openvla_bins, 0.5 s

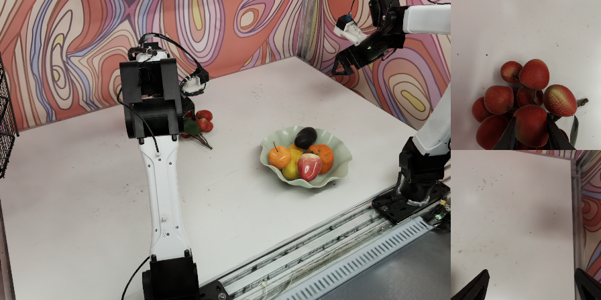R 348 -244 1060, -32 22 92, 79 -46 39, 94. L -103 -96 1023, 37 37 85, 62 59 -52, 28. Camera 659, 1 -77 -64

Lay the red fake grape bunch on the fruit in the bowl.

128 128 128 128 128 128 254 143 85 79 127 106 129 61
